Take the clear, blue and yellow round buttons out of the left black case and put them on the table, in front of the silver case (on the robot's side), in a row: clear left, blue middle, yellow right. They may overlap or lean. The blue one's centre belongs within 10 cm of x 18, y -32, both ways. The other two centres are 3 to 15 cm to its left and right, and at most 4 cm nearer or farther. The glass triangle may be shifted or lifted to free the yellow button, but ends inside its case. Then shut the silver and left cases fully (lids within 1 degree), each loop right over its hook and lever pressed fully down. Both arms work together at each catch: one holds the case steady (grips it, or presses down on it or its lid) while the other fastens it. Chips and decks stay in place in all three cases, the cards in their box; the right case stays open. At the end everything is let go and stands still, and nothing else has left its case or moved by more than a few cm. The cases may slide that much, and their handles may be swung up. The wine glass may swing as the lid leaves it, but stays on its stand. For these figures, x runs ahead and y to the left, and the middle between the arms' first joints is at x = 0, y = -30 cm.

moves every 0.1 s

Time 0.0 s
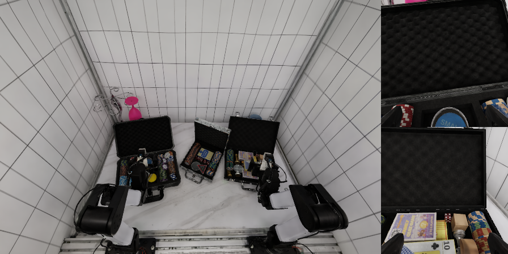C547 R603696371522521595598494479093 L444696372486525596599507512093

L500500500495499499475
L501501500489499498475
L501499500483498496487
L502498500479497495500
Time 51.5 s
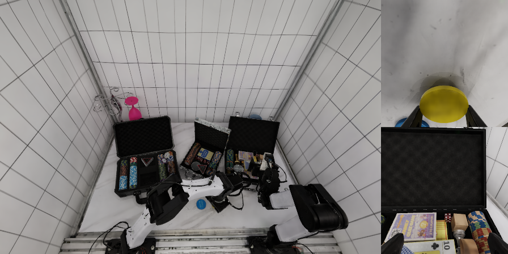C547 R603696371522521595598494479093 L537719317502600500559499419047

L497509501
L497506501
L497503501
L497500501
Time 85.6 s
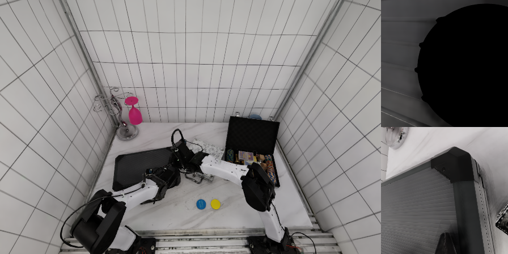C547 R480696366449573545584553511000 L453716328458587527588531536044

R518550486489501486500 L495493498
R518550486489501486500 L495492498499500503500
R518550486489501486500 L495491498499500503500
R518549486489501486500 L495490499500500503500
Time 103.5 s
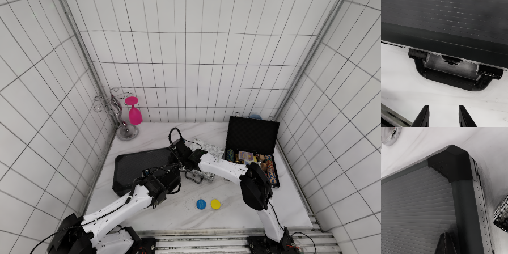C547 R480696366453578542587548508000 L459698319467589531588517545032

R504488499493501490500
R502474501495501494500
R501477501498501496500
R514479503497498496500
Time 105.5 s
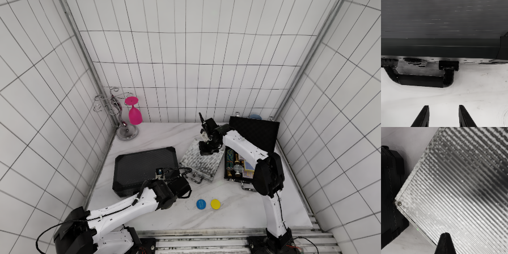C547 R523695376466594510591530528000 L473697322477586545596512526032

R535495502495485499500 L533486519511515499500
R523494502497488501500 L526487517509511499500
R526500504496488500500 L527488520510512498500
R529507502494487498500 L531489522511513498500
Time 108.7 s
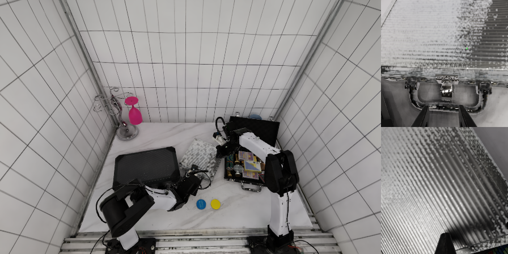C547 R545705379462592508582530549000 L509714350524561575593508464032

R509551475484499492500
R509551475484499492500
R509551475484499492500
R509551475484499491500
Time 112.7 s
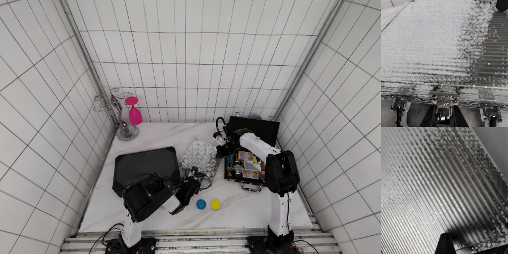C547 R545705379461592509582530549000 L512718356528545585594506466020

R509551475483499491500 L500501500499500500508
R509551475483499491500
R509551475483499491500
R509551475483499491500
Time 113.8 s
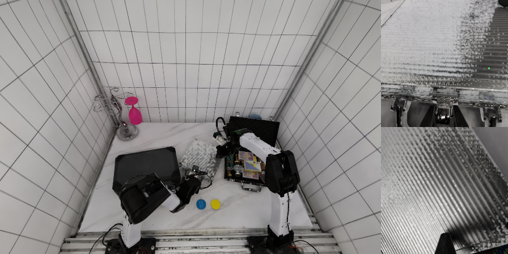C547 R545705379461592509582530549000 L512717356526551582594507466020

R509551475483499491500 L498493498481501510500
R509551475483499491500 L498495497479501510500
R509551475483499491500 L498497497478500511500
R509551475483499491500 L498497497478500511500
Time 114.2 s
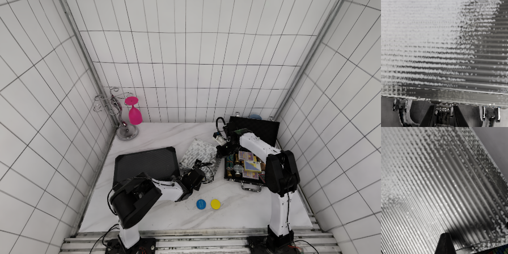C547 R545705379461592509582530549000 L512717356519571568593510464020

R509551475483499491500 L498497497478500511500
R509551475483499491500 L498499497478500511500
R509551475483499491500 L497500497479500511500
R509551475483499491500 L498501497479500510500
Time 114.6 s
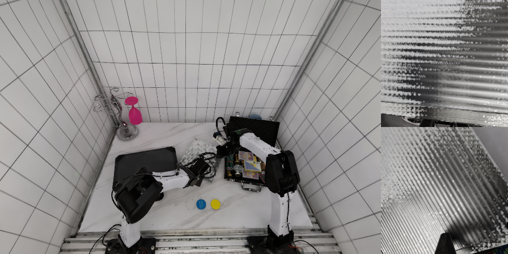C547 R545705379461592509582530549000 L512717356510587549591512461020

R509551475483499491500 L498502497480500510500
R509551475483499491500 L498502497486500507500
R509551475483499491500 L498501498493500503500
R509551475483499491500 L498501498
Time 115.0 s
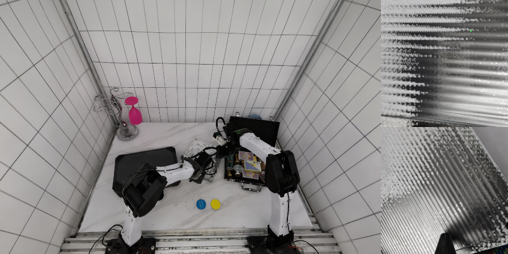C547 R545705379461592509582530549000 L512717356504593537591512459020

R509551475483499491500 L498501498
R509551475483499491500 L499501498
R509551475483499491500 L499501498
R509551475483499491500 L499501499
R509551475483499491500 L499501498
R509551475483499491500 L499501498
R509551475483499491500 L499501499
R509551475483499491500 L499501499
R509551475483499491500 L499501499
R509551475483499491500
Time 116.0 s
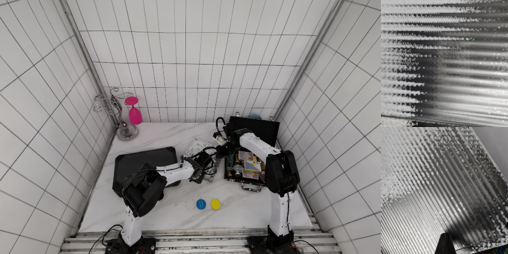C547 R545705379461592509582530549000 L512717355505593536591511459020

R509551475483499491500 L499500499499500501514
R509551475483499491500 L499500499500500500513
R509551475483499491500 L500500500500500500508
R509551475483499491500 L501500502
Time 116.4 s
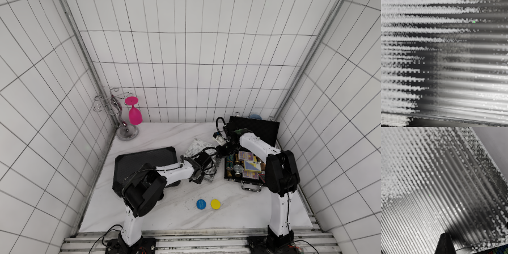C547 R545705379461592509582530549000 L511717355504594535590512459032

R509551475483499491500 L501500502
R509551475483499491500 L501499502
R509551475483499491500 L501499502506500497500
R509551475483499491500 L501499502510500495500
R509551475483499491500 L500498501516500492500
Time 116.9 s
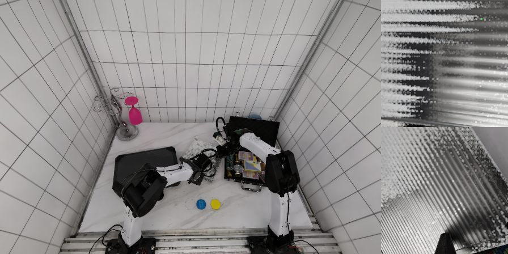C547 R545705379461592509582530549000 L511719354506593537591511460032

R509551475483499491500 L503490504522500489500
R509551475483499491500 L503487505525499488500
R509551475483499491500 L505488505526500488500
R509551475483499491500 L506490506527500488500
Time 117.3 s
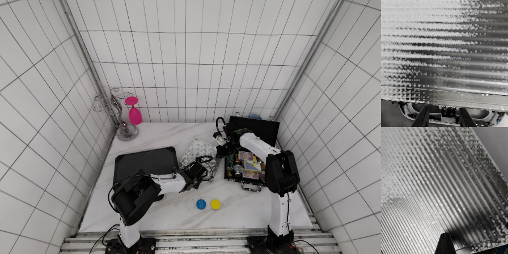C547 R545705379461592509582530549000 L510719354515582556592509462032

R509551475483499491500 L506490506527500488500
R509551475484499491500 L506491506527500488500
R509551475483499491500 L505491505526500489500
R509551475483499491500 L504492505526500489500
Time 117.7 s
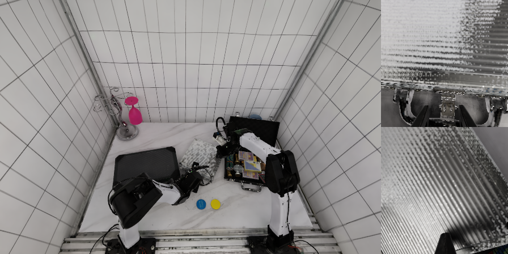C547 R545705379461592509582530549000 L510719355523564573593506465032

R509551475483499491500 L505493505525500490500
R509551475483499491500 L504494505519500493500
R509551475483499491500 L503494502512500496500
R509551475483499491500 L501494500507500499500
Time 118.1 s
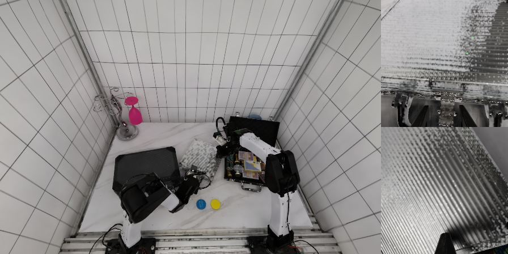C547 R545705379461592509582530549000 L511719356527550582594505466032

R509551475483499491500 L501495499505500500500
R509551475483499491500 L501496499504500500500
R509551475483499491500 L500498498503500501500
R509551475483499491500 L500499498
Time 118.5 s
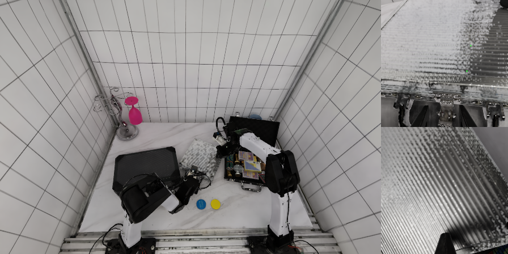C547 R545705379461592509582530549000 L511718356527548584594506466032

R509551475483499491500
R509551475483499491500
R509551475483499491500
R509551475483499491500
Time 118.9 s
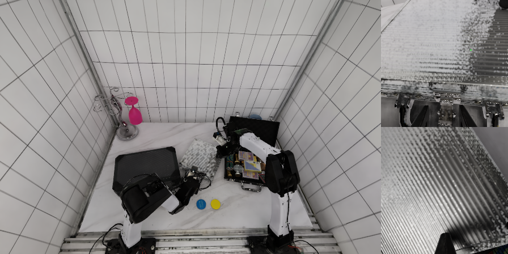C547 R545705379461592509582530549000 L511717356527547584594507467032

R509551475483499491500 L500501500500501500495
R509551475483499491500 L500501500500501500495
R509551475483499491500 L500501500500501500495
R509551475483499491500 L501500500499500499495
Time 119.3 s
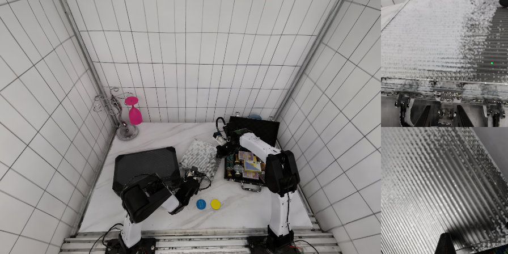C547 R545705379461592509582530549000 L511718356527547584594507466027

R509551475483499491500 L501500500499500499495
R509551475483499491500 L500500500499500499495
R509551475483499491500 L500500501500500500495
R509551475483499491500 L499499501500500500495
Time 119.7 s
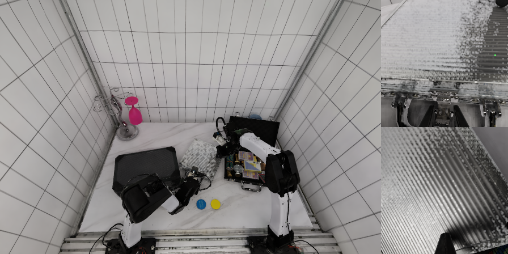C547 R545705379461592509582530549000 L512718355528547584593507465020

R509551475483499491500 L499499500500499500495
R509551475483499491500 L499500500500499500495
R509551475483499491500 L499499500500499500495
R509551475483499491500 L499499501500499500508
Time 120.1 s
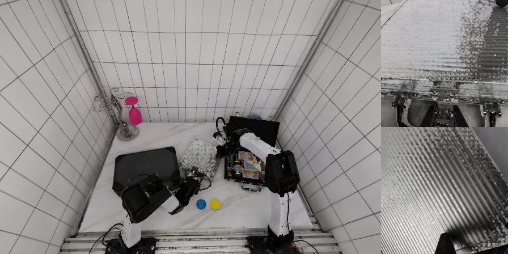C547 R545705379461592509582530549000 L512718355528547584593507465020

R509551475483499491500
R509551475483499491500
R509551475483499491500
R509551475483499491500
R509551475483499491500
R509551475483499491500
R509551475483499491500
R509551475483499491500 L499499500495499502500
R509551475483499491500 L499499499491500505500
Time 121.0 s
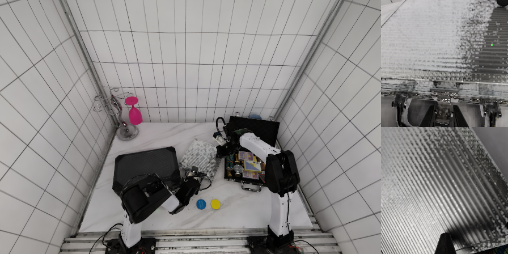C547 R545705379461592509582530549000 L512718355527549583594507466020

R509551475483499491500 L499499498485500508500
R509551475483499491500 L498500498481501510500
R509551475483499491500 L498501497478501511500
R509551475483499491500 L498502497477502511500
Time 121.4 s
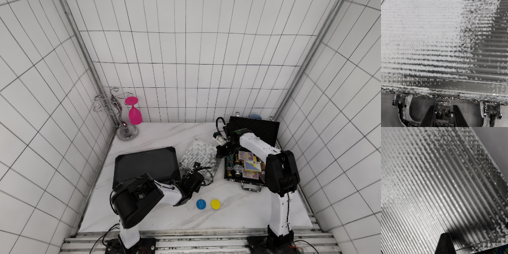C547 R545705379461592509582530549000 L512717355520565573593510466020

R509551475483499491500 L498503497476502511500
R509551475483499491500 L498503497476502510500
R509551475483499491500 L499505498476502510500
R509551475483499491500 L499506499477501510500
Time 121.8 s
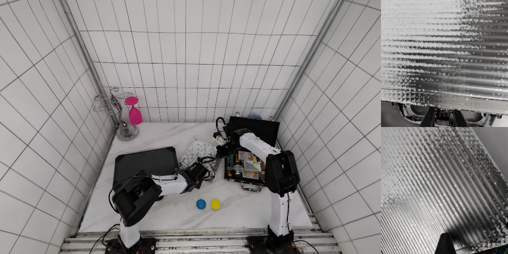C547 R545705379461592509582530549000 L512717355513581558592512463020

R509551475483499491500 L500507501477501510500
R509551475483499491500 L501509502478501509500
R509551475483499491500 L501509502484501506500
R509551475483499491500 L501507503492501502500
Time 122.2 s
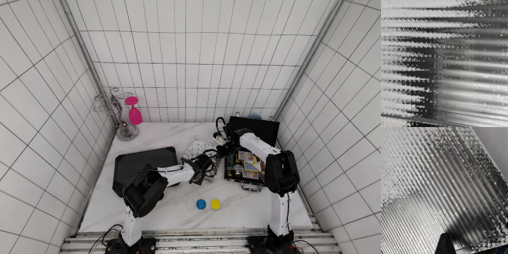C547 R545705379461592509582530549000 L511719355502593538591514461020

R509551475483499491500 L501503503497501499500
R509551475483499491500 L501501502
R509551475483499491500 L501501502
R509551475484499491500 L501501502
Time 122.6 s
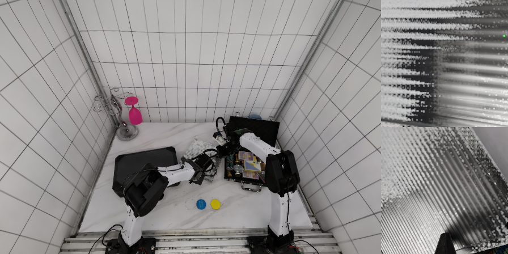C547 R545705379461592509582530549000 L512719355502593537591513461020

R509551475483499491500 L501501502
R509551475483499491500 L501501502
R509551475483499491500 L501501502
R509551475483499491500 L501501502
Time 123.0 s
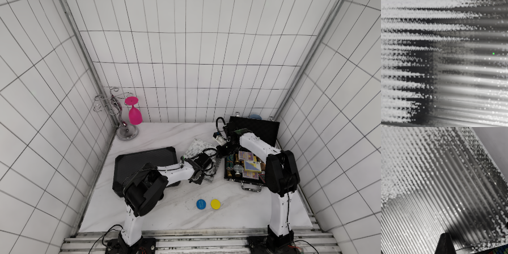C547 R545705379461592509582530549000 L512719355504594535591511460020

R509551475483499491500 L501501502
R509551475483499491500 L501501502
R509551475483499491500
R509551475483499491500
R509551475483499491500
R509551475483499491500
R509551475483499491500
R509551475483499491500
R509551475483499491500
R509551475483499491500 L501500501501500500540
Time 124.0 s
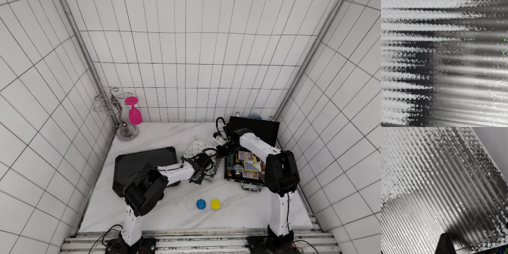C547 R545705379461592509582530549000 L512719355504593535591512459029

R509551475483499491500 L501500501501500500540
R509551475483499491500 L500500499500500500522
R509551475483499491500 L500499497
R509551475483499491500 L500499496
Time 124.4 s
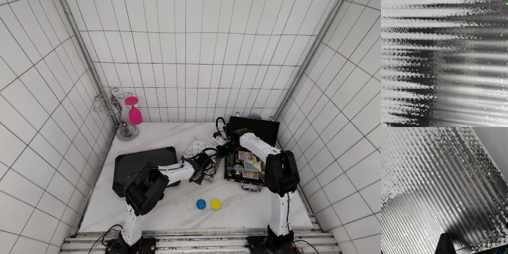C547 R545705379461592509582530549000 L512720356503593537590513459059

R509551475483499491500 L500499496
R509551475483499491500 L499490495
R509551475483499491500 L498482493
R509551475483499491500 L497480493503499504500
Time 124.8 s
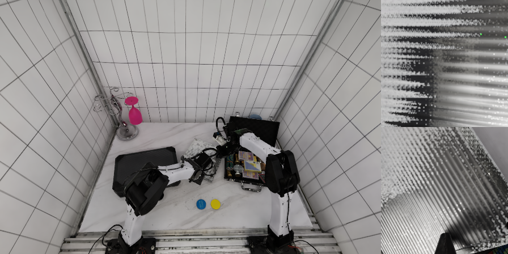C547 R545705379461592509582530549000 L511720356503593536590513459059

R509551475483499491500 L497479494507500508500
R509551475483499491500 L497479497513500512500
R509551475483499491500 L495480497516500516500
R509551475483499491500 L492480499518499517500
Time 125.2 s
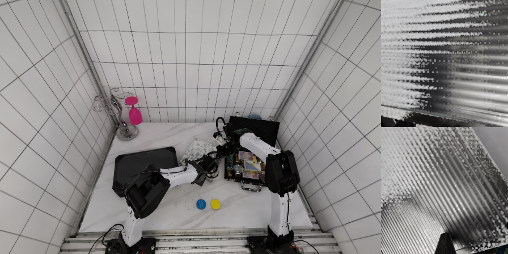C547 R545705379461592509582530549000 L512716355494588546587528460059

R509551475483499491500 L490481501518498518500
R509551475483499491500 L490485502513498514500
R509551475483499491500 L490489501508498509500
R509551475483499491500 L491494501504498506500
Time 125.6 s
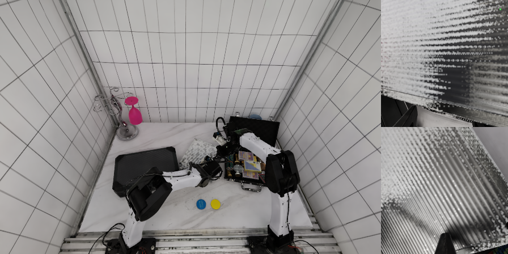C547 R545705379461592509582530549000 L512712356485581557584541464059

R509551475483499491500 L492497499502498504500
R509551475483499491500 L493498497501498504500
R509551475484499491500 L494499497500499503500
R509551475483499491500 L495499497
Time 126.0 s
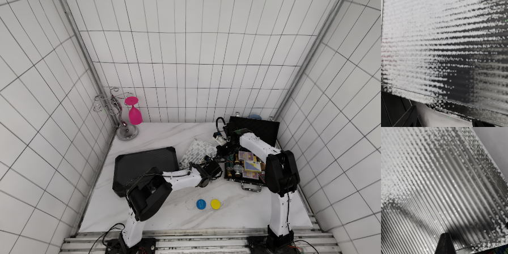C547 R545705379461592509582530549000 L510712356482579558583544466059

R509551475483499491500 L497499497
R509551475483499491500 L499500497
R509551475483499491500 L500499498
R509551475483499491500
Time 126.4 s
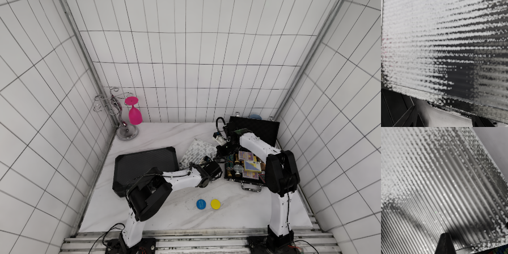C547 R545705379461592509582530549000 L509712356481579558583545466059

R509551475483499491500
R509551475483499491500
R509551475483499491500
R509551475483499491500 L501502501
R509551475483499491500 L501505502
R509551475483499491500 L502506503
R509551475483499491500 L502508504
R509551475483499491500 L502511504
